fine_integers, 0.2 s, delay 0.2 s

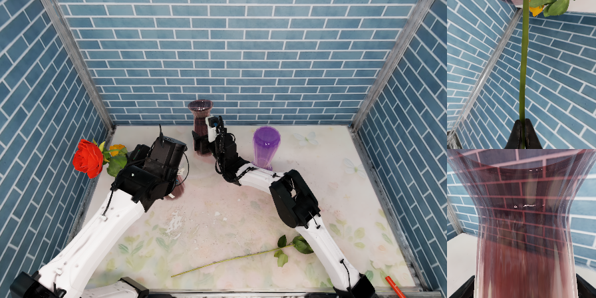R 589 124 148, 88 46 -7, 45 -89 -9, 86. L 319 309 331, 68 65 -34, -71 49 -50, 4. Camera -119 58 893, 64 -1 -77, -1 -100 0
58889,12375,14837,-20098,-3935,-18386,8586,31883,30863,33056,-11749,15136,1323,352

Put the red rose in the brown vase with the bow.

58837,11146,13444,-18393,-3541,-21864,5957,35613,28037,29487,-10956,15850,3086,0
